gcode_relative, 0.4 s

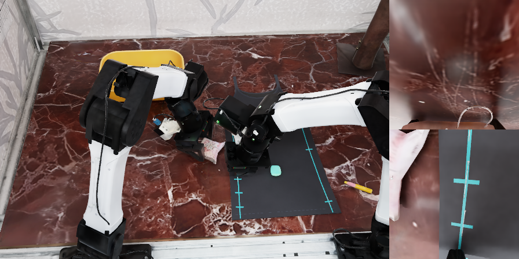R 207 -8 22, 5 17 -98, 5 -99 -16, 1. L 290 72 14, -15 -35 -92, 92 -40 0, 60. Camera -315 130 883, 61 -3 -79, -5 -100 0

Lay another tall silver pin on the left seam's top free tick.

T1 G91 G1 X-0.6 Y-0.4 Z-0.5 A-0.1 B0.2 C-0.2 S0.0
T2 G91 G1 X0.0 Y0.0 Z0.0 A0.0 B0.0 C0.0 S41.9
